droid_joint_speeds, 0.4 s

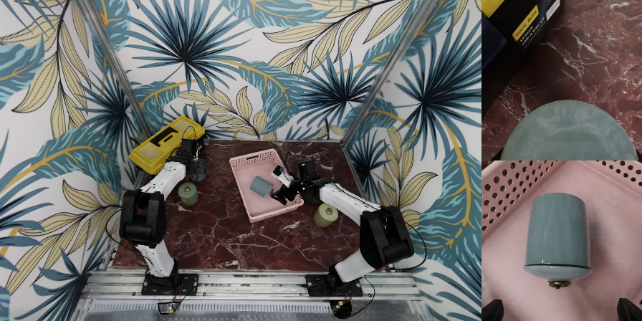R joints 16 92 57 -19 -26 -32, 359 -120 99, 37 56 -74, 83 -55 0, 88. L joints -8 102 77 -29 -5 -5, 460 259 117, 57 1 -82, 0 -100 -2, 79. Camera -97 59 880, 62 -1 -79, 0 -100 2

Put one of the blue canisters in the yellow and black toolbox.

[0.00, 0.01, 0.00, 0.01, 0.00, 0.00, 0.00, 0.01, 0.08, -0.23, 0.29, -0.01, -0.01, 0.57]
